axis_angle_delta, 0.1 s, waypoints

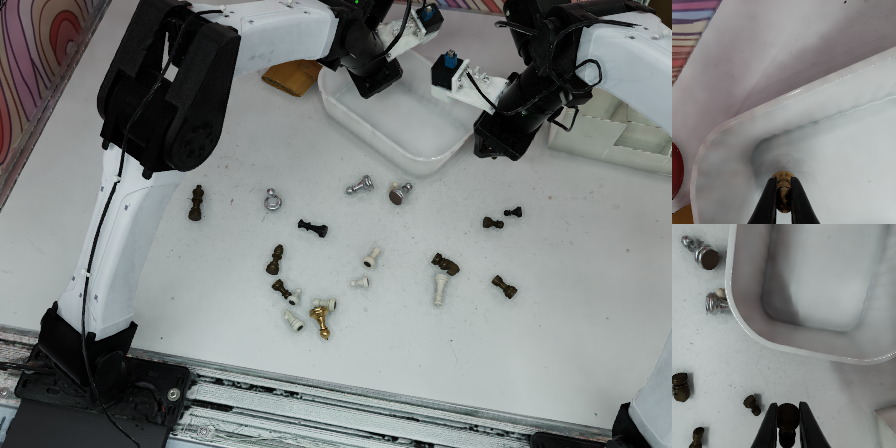R 373 -114 100, 12 24 -96, 92 -39 2, 15. L 523 42 58, 52 -25 -81, -75 -59 -30, 12. Camera -121 3 717, 48 8 -87, 17 -98 1

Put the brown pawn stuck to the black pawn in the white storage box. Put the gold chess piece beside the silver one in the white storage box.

right position: 0.4 0.7 0.1; rotation: -0.75 0.66 -0.02 1.5; gripper: 0.0
left position: 1.0 -0.1 -1.8; rotation: 0.53 -0.44 -0.73 2.6; gripper: 0.0
